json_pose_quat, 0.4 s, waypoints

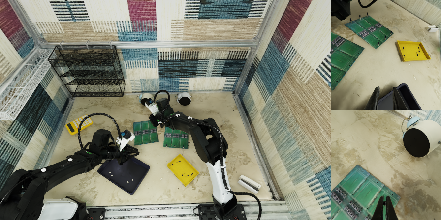R 488 7 76, 55 53 -64, 69 -72 0, 4. L 254 77 106, 25 -83 -50, -85 -44 30, 19. Camera -127 -61 884, 63 -1 -77, -3 -100 -1
{"right": {"position": [0.488, 0.007, 0.076], "rotation": [0.158, -0.841, -0.338, -0.391], "gripper": 0.004}, "left": {"position": [0.254, 0.077, 0.106], "rotation": [0.364, 0.776, -0.386, 0.341], "gripper": 0.019}}

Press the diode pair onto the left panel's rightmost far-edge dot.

{"right": {"position": [0.508, 0.002, 0.060], "rotation": [0.154, -0.843, -0.322, -0.403], "gripper": 0.000}, "left": {"position": [0.254, 0.089, 0.106], "rotation": [0.324, 0.822, -0.353, 0.307], "gripper": 0.018}}
